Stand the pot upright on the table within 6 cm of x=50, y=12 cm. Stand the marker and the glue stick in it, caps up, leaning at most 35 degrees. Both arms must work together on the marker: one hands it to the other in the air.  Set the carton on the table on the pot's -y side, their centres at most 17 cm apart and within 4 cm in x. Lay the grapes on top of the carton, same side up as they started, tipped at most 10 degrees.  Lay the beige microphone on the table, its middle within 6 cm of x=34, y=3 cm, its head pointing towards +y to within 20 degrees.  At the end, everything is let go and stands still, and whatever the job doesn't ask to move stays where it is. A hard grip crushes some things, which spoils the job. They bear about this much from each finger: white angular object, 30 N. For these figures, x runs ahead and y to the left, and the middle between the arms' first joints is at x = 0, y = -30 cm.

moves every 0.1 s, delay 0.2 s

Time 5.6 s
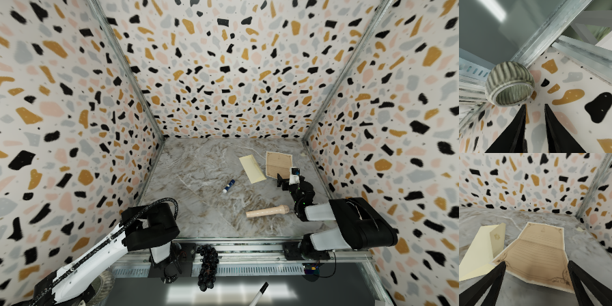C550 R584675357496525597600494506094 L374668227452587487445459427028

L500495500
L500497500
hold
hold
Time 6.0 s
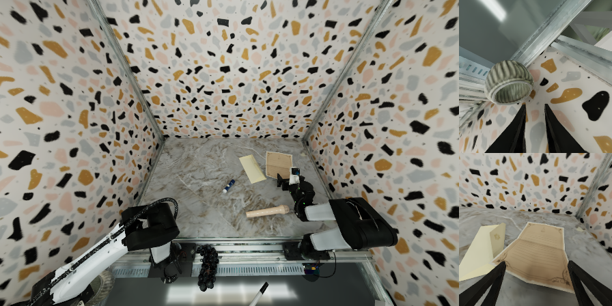C550 R584675357496525597600494506094 L373667227452587486446459427028

hold
hold
hold
hold
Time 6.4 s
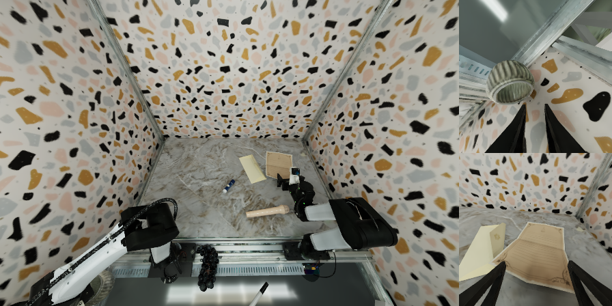C550 R584675357496525597600494506094 L374667227453587487446460426028

L495506501499500502500
L491512503499500503500
L487521501499500503500
L485531500
L485534497
L484533496
L487527496498499501500
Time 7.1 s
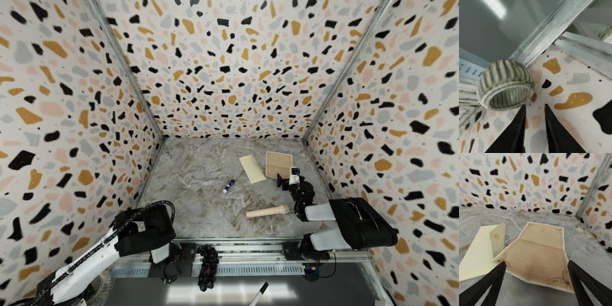C550 R584675357496525597600494506094 L370672228452587488446460426028

L491524497498499500500
L495516496
L499511497
L502507498
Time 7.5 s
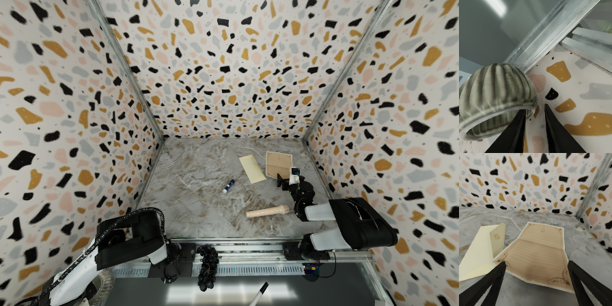C550 R584675357496525597600494506094 L366680228452587489446461426028

L503507499
L504508500
L503506500
L502503500
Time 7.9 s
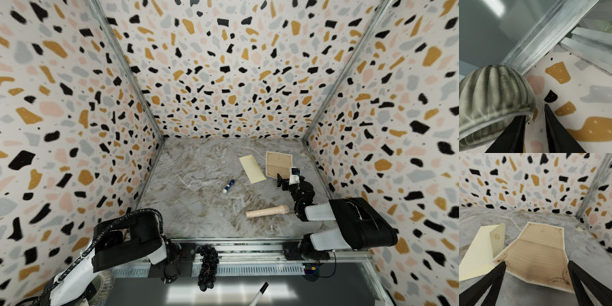C550 R584675357496525597600494506094 L366681227452587488446460426028

hold
L500500500500500500472
L500500500500500500472
L500499500500501500489
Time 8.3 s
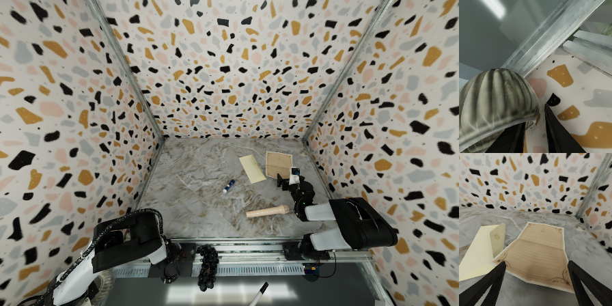C550 R584675357496525597600494506094 L367682227453587487446460426020

L500500500500501500492
L505489500500501500492
L510478500500500500492
L510473513500506500492
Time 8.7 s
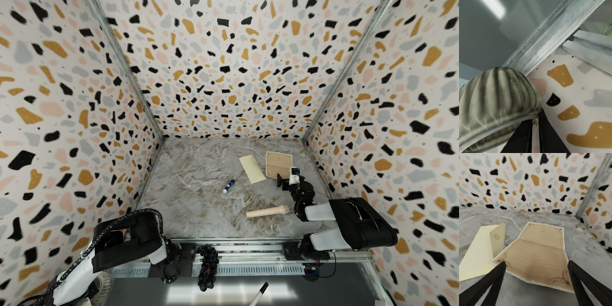C550 R584675357496525597600494506094 L366682227453587487446460426009

L508470524500511500492
L504472535500517502493
L500473541500520503493
L500476544500522504493
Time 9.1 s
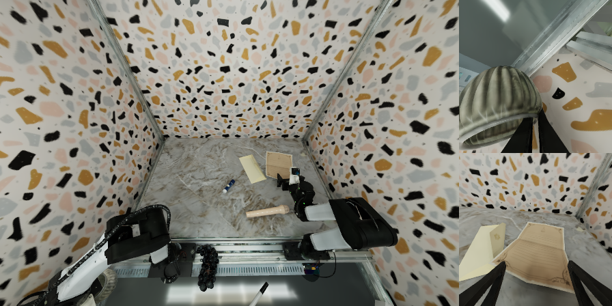C550 R584675357496525597600494506094 L371679231455589489442462428008

L501479546501522504493
L503483546501523503493
L506486547502523503493
L508490547502523502493
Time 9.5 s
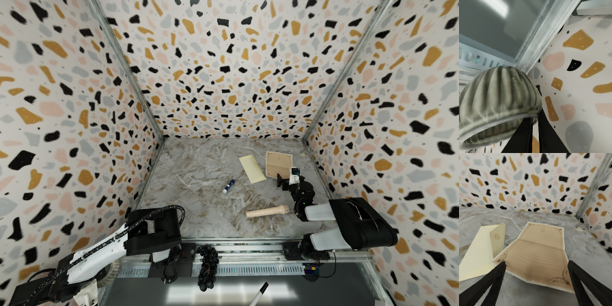C550 R584675357496525597600494506094 L372674245453588498428460443008

L509492548503523501493
L509495548503523501493
L509495548503523501493
L509496548503523502493
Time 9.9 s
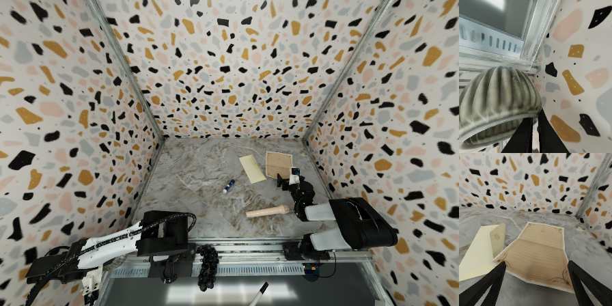C550 R584675357496525597600494506094 L374672259453588509417460461008

L508496548503523502493
L508496547503522502493
L508496547503522502493
L507496546503522502493
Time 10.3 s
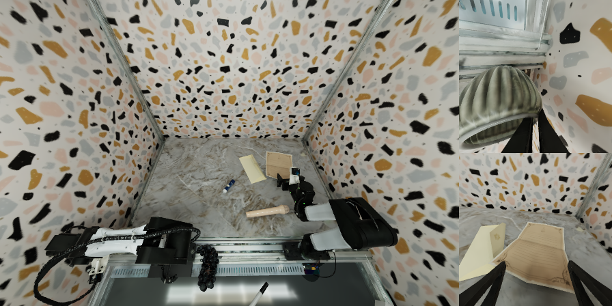C550 R584675357496525597600494506094 L377673273458588520410461483008

L507496546503521502493
L506496546503521502493
L505494547504521503493
L504492547504521503493
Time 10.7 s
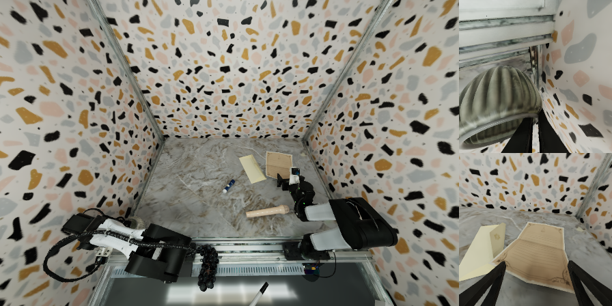C550 R584675357496525597600494506094 L381674287465589529407462505008

L503490548505521504493
L503486550505522504493
L501482552506521505493
L500479554507521505493
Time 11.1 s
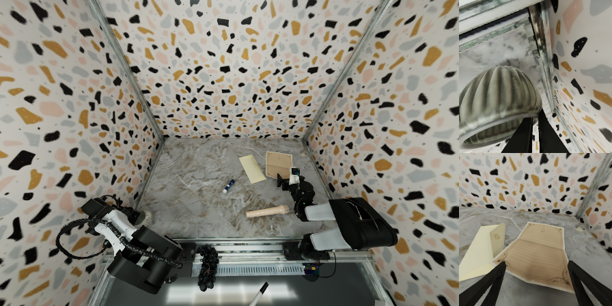C550 R584675357496525597600494506094 L386677300475591535410466526008

L501479554508521505493
L503480553507521504493
L504480553507521504493
L505480554507521503493
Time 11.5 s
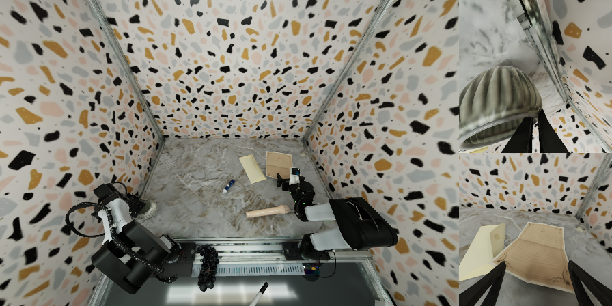C550 R584675357496525597600494506094 L389677313483590539417465545008

L506481554508520503493
L508482554508520502493
L510482554508520502493
L511482554507521501493
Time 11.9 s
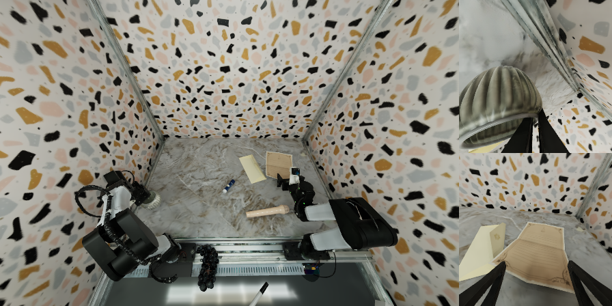C550 R584675357496525597600494506094 L392676327492590542428465560008

L511482554508521501493
L512482553507521501493
L515484551507521500493
L516484551506521500493
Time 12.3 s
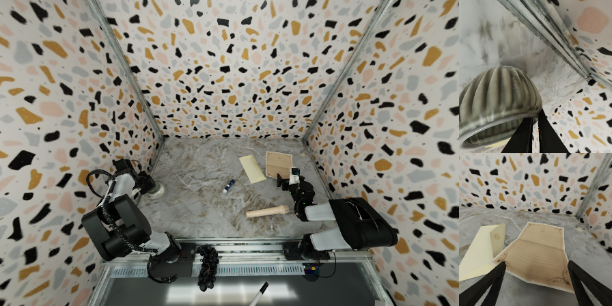C550 R584675357496525597600494506094 L396676341500590544442464573008

L517485550505520499493
L518485548505520498493
L519485547505520498493
L520486545504520498493
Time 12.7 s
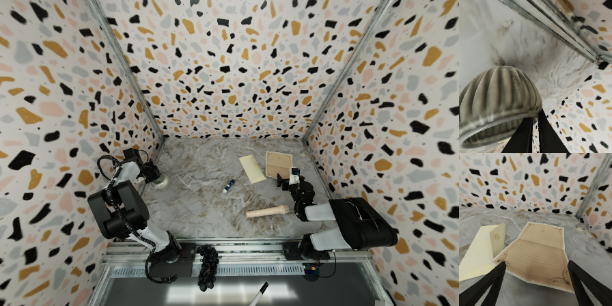C550 R584675357496525597600494506094 L400676356508589544457463582008

L520487545504520498493
L522488544503520497493
L523490542503519497493
L525492540503519497493
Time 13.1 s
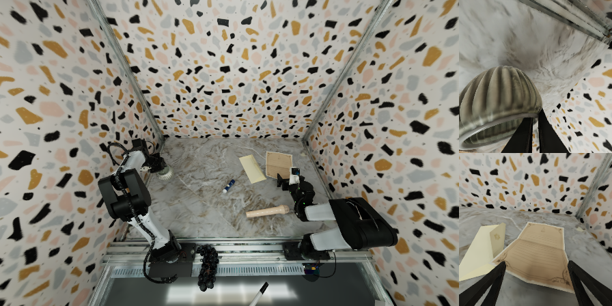C550 R584675357496525597600494506094 L404676371516589543473462588008

L525493536503518497493
L521492525502514496493
L519493519502512496493
L517494515502511496493
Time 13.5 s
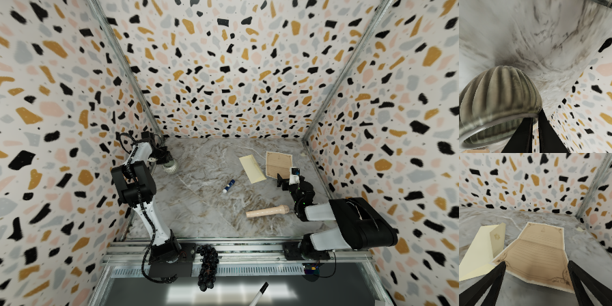C550 R584675357496525597600494506094 L410677384523589540488462592008

L516494515502510496493
L515494515503509497493
L514493512503508496493
L511492508503506496493
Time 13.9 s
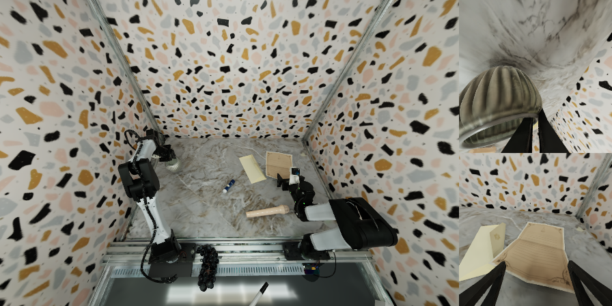C550 R584675357496525597600494506094 L413680388526589537496463593008

L508493506503504496493
L506494505503503497493
L506496505504503497493
L506499505504503497493
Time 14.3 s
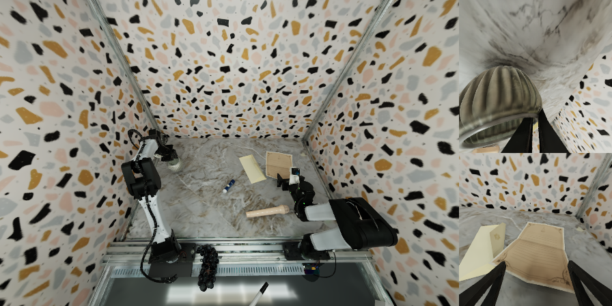C550 R584675357496525597600494506094 L414681390528589536499463593008

L506499504503502497493
L506498503503502496493
L507498503503502496493
L506498503503502496493
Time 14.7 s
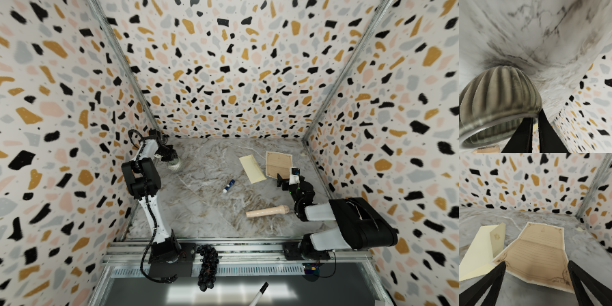C550 R584675357496525597600494506094 L414682390528589536499463593008

L506498503503502496493
L506498503503502496493
L506498502502502497493
L505498501501502498493
L504499500
L504499500
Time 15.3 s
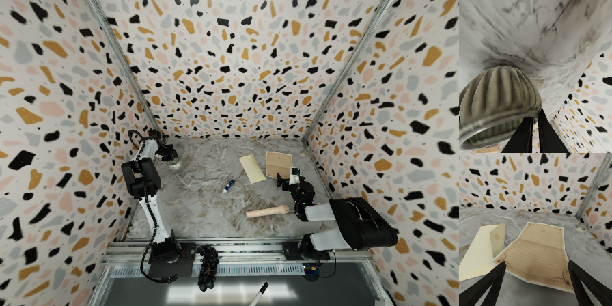C550 R584675357496525597600494506094 L415682391530588538499461592008

L503499500
L503499500
L502499500
hold
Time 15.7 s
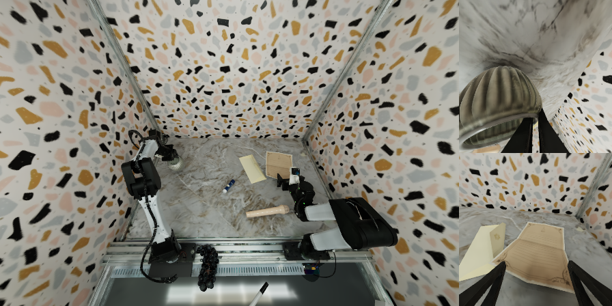C550 R584675357496525597600494506094 L415681391531587538500460592008

hold
L498500499
L498500499
L498500499
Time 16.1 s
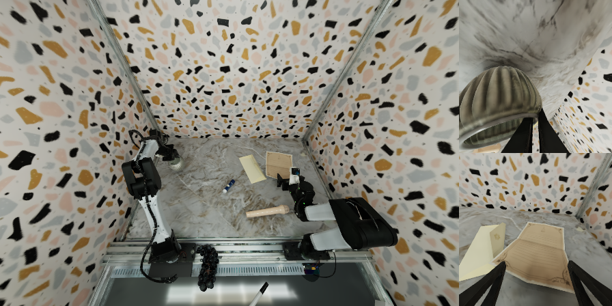C550 R584675357496525597600494506094 L416681391532587538501460592008

L498500499
L498500499
L498500499
R488502495497496498460 L498500499500499500521
R476504490493493496460 L499499500500499500521
R465506485491489494470 L499499500500500500516
R462508483489488493490
R464513482487489491495 L495489496
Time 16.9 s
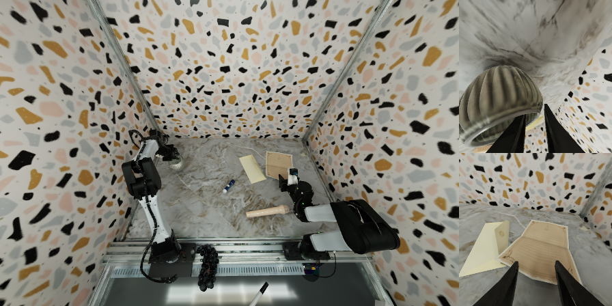C550 R579675355491528596599493511053 L416681391532587538500460592027

R465516481486489490500 L491479491
R465512482487488490500 L490469486500501501500
R466508483488488490500 L489461483501502502500
R467506482489488490500 L503463481502510505500
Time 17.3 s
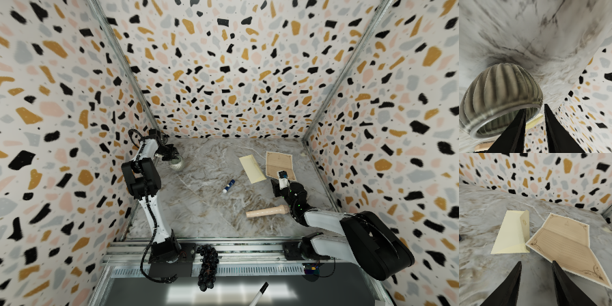C550 R566678348478539589595489528046 L416680390532587536500462592027

R467506480489488490500 L519466481503517507500
R468506477489487490500 L530472482503523509500
R469505476489487490500 L535479482503526510500
R470503474490487489500 L535485481502527511500
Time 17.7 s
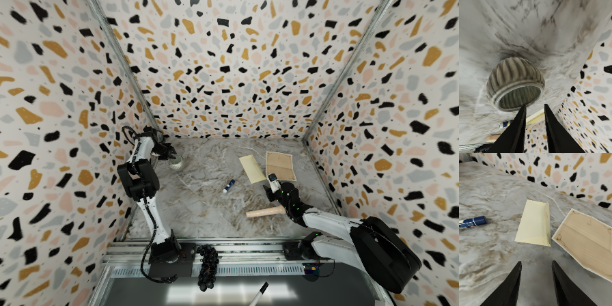C550 R554681342468551580588486544046 L416673385533588533509462592027

R471502473491487489500 L532487480502527511500
R473502471491486489500 L530491479502526511523
R475502470492486489500 L530494478501526511523
R477501468492486489500 L532499478501526511512
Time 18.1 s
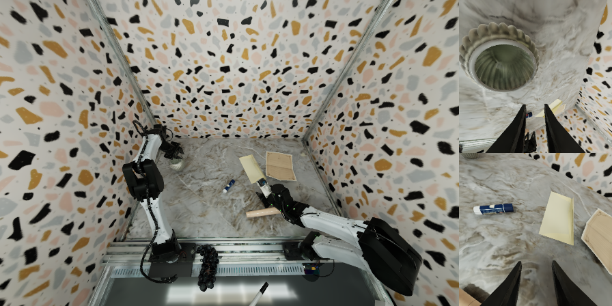C550 R542683333461562568578484560046 L429670382535590526535462585033

R477500466493485489500 L532501479501527511500
R479500465493485489500 L533504480501527511500
R481500465493485489500 L532504481501527511500
R483501463493484488500 L532504481501526511500
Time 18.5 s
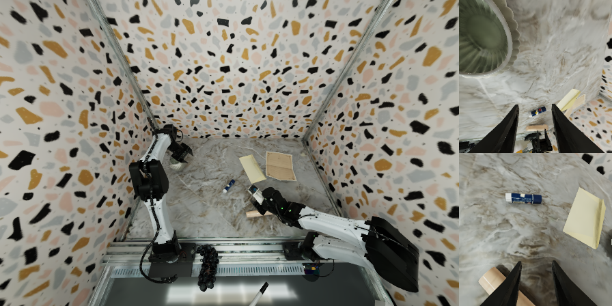C550 R533685322456572554565483574046 L441671378535592517559465572050

R484502462493484488500 L531505481501526511500
R486505459493483487500 L530506480501526511500
R488506458493483487500 L529507480501526510500
R490506457493483487500 L528507480501526510500
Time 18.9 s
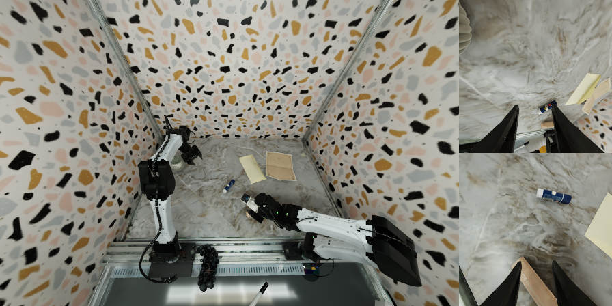C550 R526685311454578542549483585046 L455673375532594509579469553050

R491505456493483487500 L527508481501526510500
R494504455494482487500 L527509481501526511500
R496504455494482486500 L527511481501526511500
R498504455495482486500 L527513481501526511500
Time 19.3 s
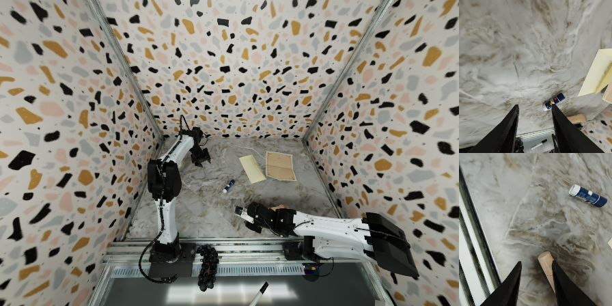C550 R521686297457585529531483594046 L467674370527596503592473529050

R499504455495482486500 L526515482500526511500
R502503454496482486500 L525517483500526511500
R504503454496482486500 L526518484500526511500
R505502455496483486500 L527516486502526511500
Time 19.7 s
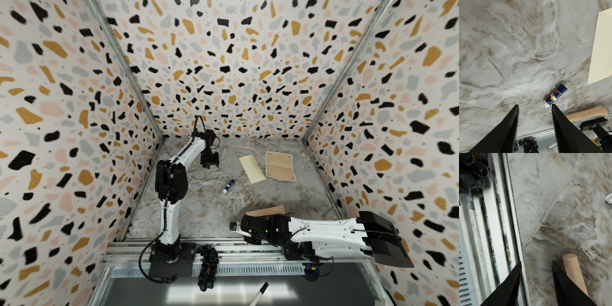C550 R519687283462591518510485598046 L479675365521598499598479502050

R506502455497483486500 L527513488503526510500
R508501455497483486500 L527512488504526510500
R509500455498483486500 L526512489504526510500
R510499456499484486500 L526513489504526510500
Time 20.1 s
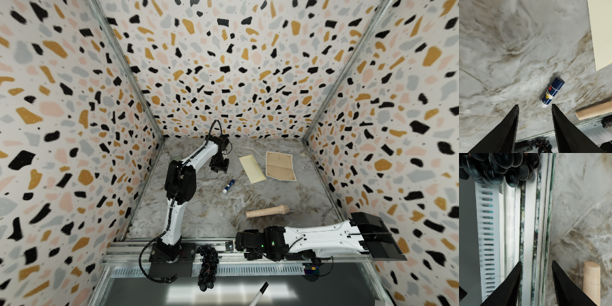C550 R517688269469595508490488599046 L491680360514599495596486476050

R511499457499484486500 L526513489504526510500
R513498457500485486500 L521512490503524510500
R514498458500486486500 L516511491503521509500
R515498458501486486500 L505508496503513508500
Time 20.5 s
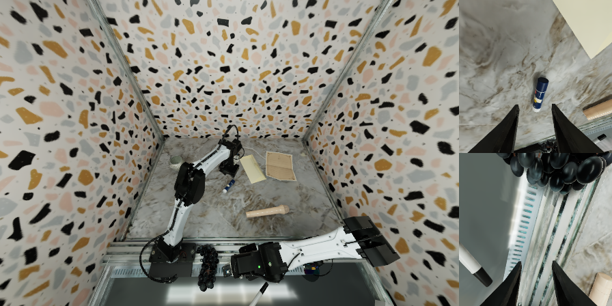C550 R517688254476597502470491595046 L503682355507600496587492451050

R516498460501487486500 L497505499502507506500
R517498460502487487500 L492504502502503505500
R517497463502488487500 L491504503501502505500
R516498475502492489500 L492504503501501505500
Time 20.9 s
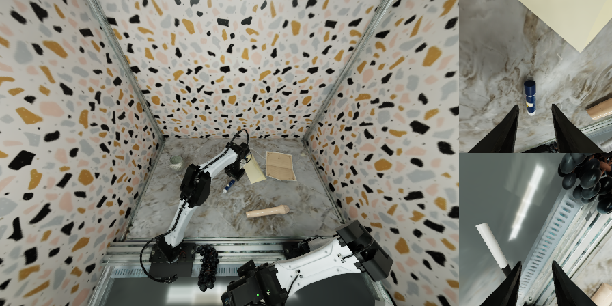C550 R517687240484599499454493588046 L509684352504600497579495439050

R516498481502493489500 L492503503501501505500
R516498484503494490500 L493503503501500504500
R515498482503494490500 L495503502
R515498484503494491500 L497501501
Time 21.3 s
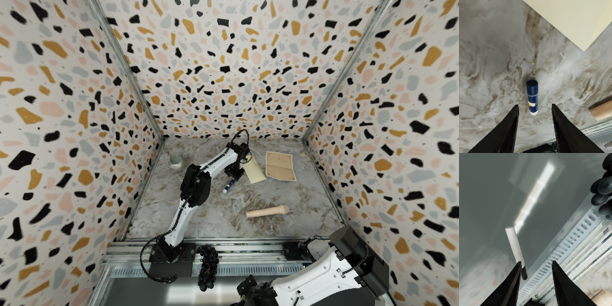C550 R518687230490599498444496583046 L508684353501600497578497438050

R514499491503497491500 L498501500
R514499495503497492500
R513499495503498492500
R513499494503497493500
